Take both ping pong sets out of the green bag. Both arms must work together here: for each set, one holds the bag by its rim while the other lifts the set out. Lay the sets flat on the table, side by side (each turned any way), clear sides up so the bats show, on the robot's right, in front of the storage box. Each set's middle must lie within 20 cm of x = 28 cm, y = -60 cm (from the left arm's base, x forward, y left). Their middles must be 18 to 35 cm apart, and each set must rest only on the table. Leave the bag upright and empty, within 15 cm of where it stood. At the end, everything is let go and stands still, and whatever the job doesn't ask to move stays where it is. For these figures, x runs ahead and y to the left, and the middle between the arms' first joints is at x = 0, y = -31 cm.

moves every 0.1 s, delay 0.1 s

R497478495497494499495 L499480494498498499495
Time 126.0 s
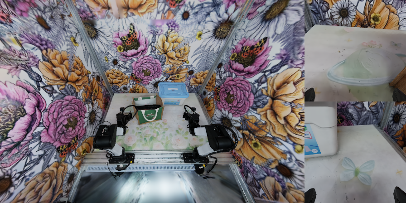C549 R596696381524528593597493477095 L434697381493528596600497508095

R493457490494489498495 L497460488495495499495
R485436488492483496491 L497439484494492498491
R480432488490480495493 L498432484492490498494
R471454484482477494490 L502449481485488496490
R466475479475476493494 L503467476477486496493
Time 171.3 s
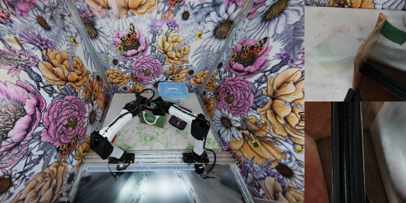C549 R503687372457583534546488588015 L472663375492568572600502509005

R503444493501499510490 L506488497502499505496
R504435494503499512490 L505487496501498506496
R507430493504499514490 L506490495500497507496
R508427493505498514490 L504494494499497508496
R509428493505498514490 L503498493498496509496
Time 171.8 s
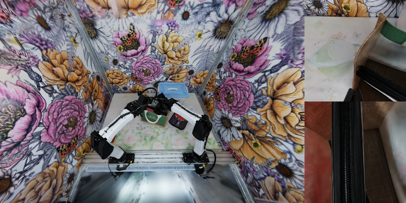C549 R505677370453583530548495587015 L477656374492563577600504507005

R510430493505498514490 L502499492497496510496
R511432492505498513490 L501499493497496510496
R513434491505497513490 L501499492497496509496
R513431491506497513490 L499502492497496509496
R513429490506497513490 L498505492496496510496
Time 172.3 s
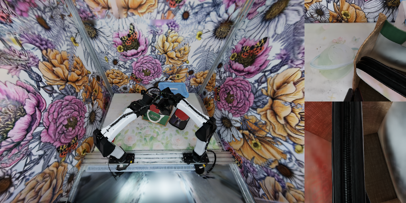C549 R510661369447580530550501586015 L482650373489560579599508508005

R512426489508497512490 L496508492495496511496
R511425488509496512490 L495511493494497512496
R510426487509496512490 L492517493492497513496
R509429487509495512490 L489521493491497514496
R509433488510495512490 L486525493490497515496
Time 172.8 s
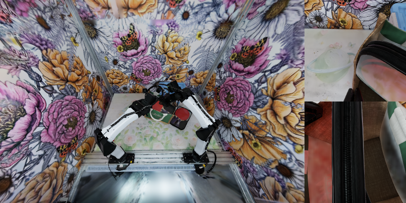C549 R517643368443576532553503585016 L487644372491555583600504509005

R508438489510495513490 L483528493489496516496
R509440487511494515490 L481531493488496517496
R511436486513494517490 L479532494488496517496
R511434485516494521490 L477534494487495518496
R513429483520494523490 L475535494487495519496
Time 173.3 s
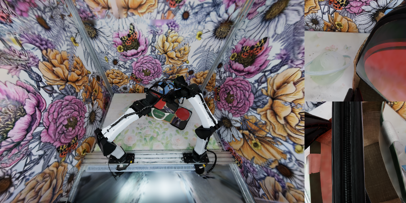C549 R521634367440573533554507584016 L490642372494553585600501507005

R510431482521494521490 L473535494487495519496
R507429483523494519490 L471534494487494519496
R503430484523493517490 L467534495487493519496
R509424481524494519490 L466536494486493519496
R509424481524494519490 L465536494486493519496
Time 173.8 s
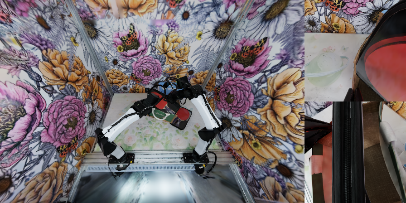C549 R524633367437570533556512582015 L492642372496552585600501505005

R508425481525493519490 L465537494486492519496
R506426480525493517490 L464538493485492520496
R505428480524493516490 L462539493484492520496
R504428481524493516490 L462540493484492520496
R504428481524492516490 L462540493484492520496
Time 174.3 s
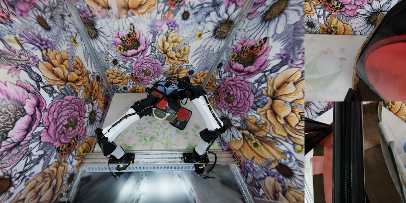C549 R525632367435568534556513582015 L493641372497551586600499504005

R504429480524492516490 L462540493484492520496
R504429480524492515490 L462540493484492520496
R504429480524492515490 L462540493484492521496
R504429480524492515490 L462540493484492521496
R504429480524492515490 L462540493484492521496
R504429480524492515490 L462541493484492521496
R504429480524493515490 L462541493484492521496
R500500500500500500490 L500500500500500500496
hold
R500497499 L498502500
R500497499 L498502500
R500496499 L497502500499499503496
R500496499 L497501500498499505496
R500496499 L496500499497499509496
R500497499 L495499499496498513496
R500497499 L494498498494498517496
R500497499 L492498498493497519496
R500497499 L491499496490496519496
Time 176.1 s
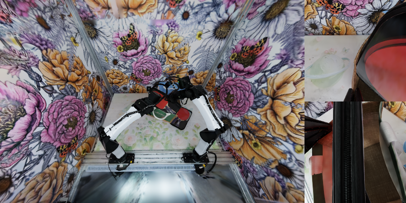C549 R525632367435568535557513581015 L494638373493552585600506504005

R499496500 L490501495488495519496
R498495501502499502490 L489504494487494517496
R498495501502499502490 L487507492486493516496
R498495501502499502490 L485509490488494514496
R499495501 L484510490489494512496
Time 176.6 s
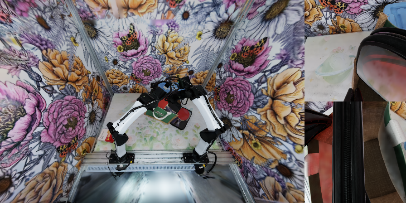C549 R525632366436569534557514581015 L496634374485558580598520505005

R499496501 L484511490491495511496
R499496502 L486511492492496510496
R501497502 L487512493494497509496
R501498502 L488512493494498509496
R501498502 L489512494494498508496
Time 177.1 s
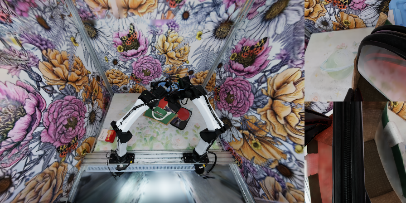C549 R525632366434567533556514582016 L495634373480560577597523507005

R501499501 L490512494494499508496
R502499501 L492511495495499507496
R502500501 L493509496496500507496
L494507497497500506496
L496505498498500504496
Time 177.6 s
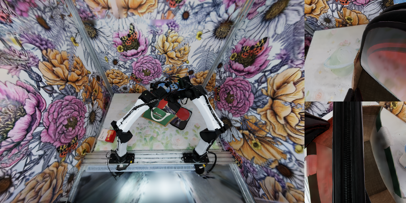C549 R525631367434567534556514582016 L493636372477562575596526508005

L497502499
hold
hold
L500498501
L501498501
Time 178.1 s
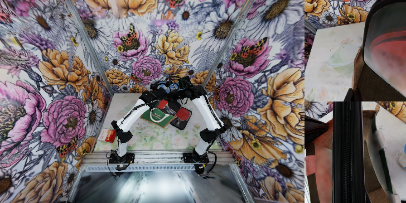C549 R525631367434567534556514582016 L492637371475563574595530507005

L501497501
L501498501
L501498501
L501498501
L501498501
L501498501
L501498501
L501498501
L500498501
L500498500
L500498500
R501498498500500499490 L500499499
R503496497 L500500498502500499496
R503494496501500500490 L500501498
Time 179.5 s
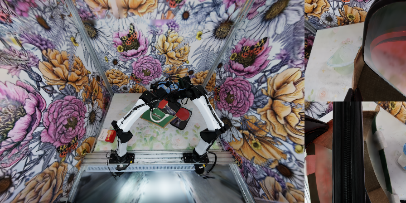C549 R525631367434567535556513582016 L492637371475563574595530507005

R504491495502499500490 L499502496502499500496
R503488494 L496499495503498500496
R503484493503498502490 L495498493504498500496
R503482492503498502490 L494498493504498499496
R503479492504498503490 L492498493504498499496
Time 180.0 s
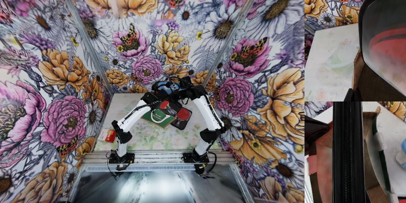C549 R527632367436568535556511582016 L494640371475562575595530506005

R503479492504499503490 L492499493503498500496
R503480492504499503490 L491500493503497501496
R503480491504499503490 L492502493502497502496
R503480492504499503490 L491502494502497502496
R504480492504498503490 L491501494502498501496
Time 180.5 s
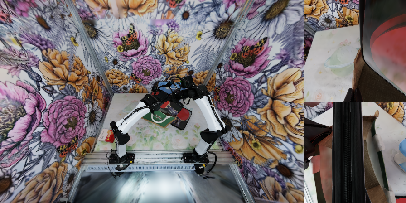C549 R528629365436568536556509582016 L495640370475559577595530508005

R503480492504498503490 L491500493503498500496
R503481492503498503490 L492498492503498499496
R503483491503498503490 L494496492504498498496
R501485493502498503490 L497494492504498496496
R499485494503498504490 L499496492504499494496
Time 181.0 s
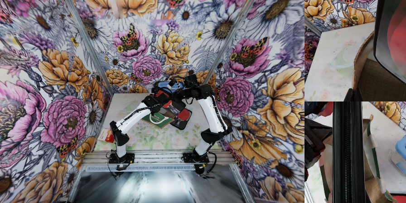C549 R531625363436567538556507583016 L492643369469556577593536510005

R497483496504498504490 L502498491503500492496
R496482497505497504490 L504500490503500492496
R496481497505497505490 L506500491503500491496
R495483499505497505490 L506500492502500491496
R495485499504498505490 L506502493502500491496
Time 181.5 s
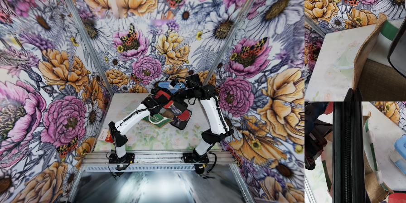C549 R533622360436567538555505583016 L490642368467553578592538513005

R495484498504497505490 L506503493502500491496
R495482497504497505490 L506503492502500491496
R495482498505497505490 L507503493502501492496
R493485500504497505490 L507502494501501492496
R491490502503497505490 L507502495501501492496
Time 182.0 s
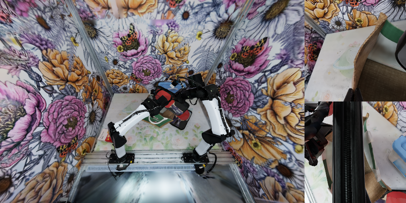C549 R535620359436566540555504583016 L490643367467552579592537514005

R491491503502497505490 L507502495500501492496
R491490503502497505490 L507502495500501492496
R491490503503497505490 L506502495500501493496
R491492503502497505490 L505501496500501493496
R491496504501498504490 L504500497499501495496
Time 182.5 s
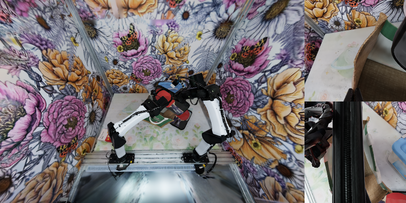C549 R534618358435564540554503584016 L491643367469551580593534515005

R493498505 L503500498499501496496
R495499505 L502501499
R496501504
R498503503
R499504503
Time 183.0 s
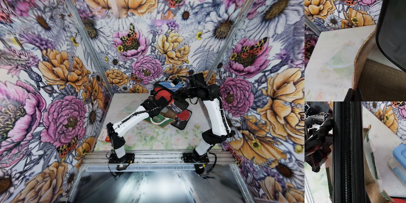C549 R533616359432561540553503585016 L492643366472553580594530514005

R499505503
R499505502
R500503501
R501502500
hold
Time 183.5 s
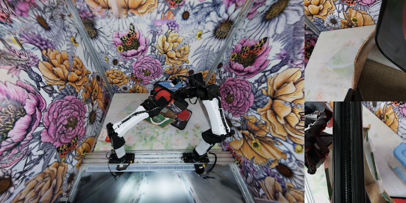C549 R533617360432562540553504585016 L492643366472554580595530514005

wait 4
R507488496504502504490 L497503504499501500496
R513476493507503510490 L494507508499502499496
R520468489511504516490 L486513511498502496496
R525457486516505521490 L479516513497501492496
R531463485513509522490 L474518515496501489496
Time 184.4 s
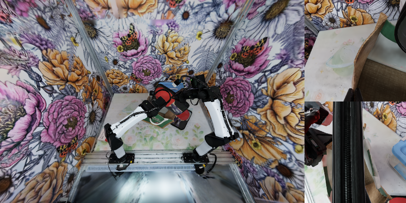C549 R537618360431558543557507582016 L489646367473555579595528512005

R533472487507511521490 L474521516496502487496
R522481493504508516490 L486516513497503489496
R522493495500509514490 L491517513497504489496
R524503494498509513490 L492519514497504489496
R524506491497509512490 L492520513496504489496
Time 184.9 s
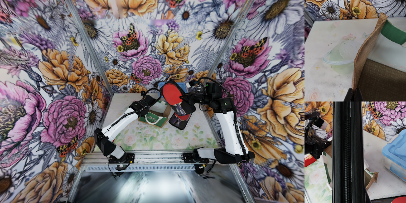C549 R549615356429542556567517572016 L478652370479561576598517513005

R528505489498510512490 L490519512496503490496
R526504487499509513490 L493518512497504491496
R525507486499509512490 L495518510497504491496
R526511486498509512490 L497515509498503492496
R525513486497508512490 L501512508498504494496
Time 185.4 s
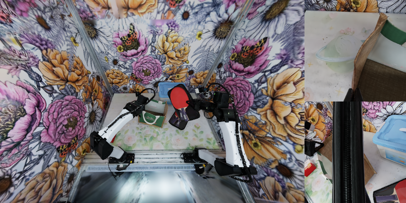C549 R563623353435538565576532557016 L471659373486566573599506514005

R525516486497508512490 L502510508499504495496
R524518486497508512490 L503508506499503496496
R522520485497507512490 L503505505499503497496
R522521485496507512490 L504504504499503498496
R512511488498503508490 L504503504499502498496
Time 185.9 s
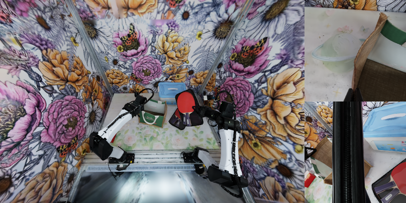C549 R576634349442535574579547539016 L470661374489568573599503512005

R511513488498503508490 L503503504500502498519
R512518486497503510490 L503502504500502498519
R518527483495505512490 L502502504499501499516
R512521486496503509490 L501504501
R508521485496502509490 L500504500498501501515
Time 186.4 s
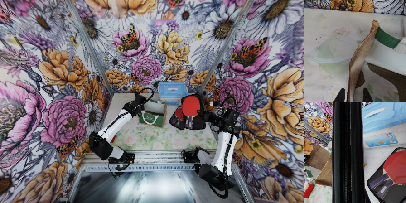C549 R587643346450534580579557525016 L471660375492567574599500511023

R507523484496502510490 L500504500498501501514
R511529482495504513490 L499503500498500502508
R506523485496502511490 L499502500
R504523485496501512490 L500493497
R504524485496502513490 L500482495
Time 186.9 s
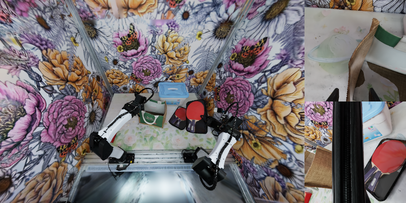C549 R596653343458536583577563511016 L471661375492568573599500510037

R508530484495504516490 L500473493
R502523487496502514490 L499478494
R501522487497502514490 L499482492
R502523487498503515490 L498483490
R505528486497506517490 L498478489
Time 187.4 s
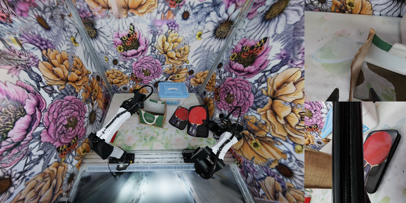C549 R604666339463540584572569499016 L471653374493568573599500510037

R500519489498504516490 L498482491
R498518490499504516490 L493486489
R501520490499506516490 L487489487
R503526490497508518490 L484487486
R504529491497509519490 L474484483501499500509
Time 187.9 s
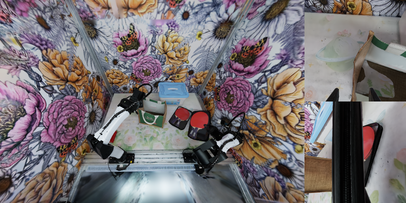C549 R610678335469542585564576487016 L470647371492569572600501509037

R505530492497510518490 L464483479502499499509
R502524493497508516490 L467486479502500499505
R501524494496508517490 L468492477500501500506
R501525495496509517490 L469499479498502501506
R498522495496508517490 L473504483497502501500
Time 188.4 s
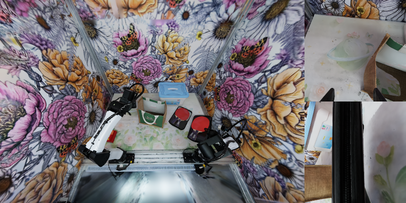C549 R616691333475543587555580476016 L457640365491567574599499513049

R494518496497506515490 L471502481498503501506
R492513498499503513490 L471500479499504500506
R490509499500502512490 L475500481499504500500
R488509498501501512490 L488500486499504500500
R487510498501500510490 L502502493499505500500
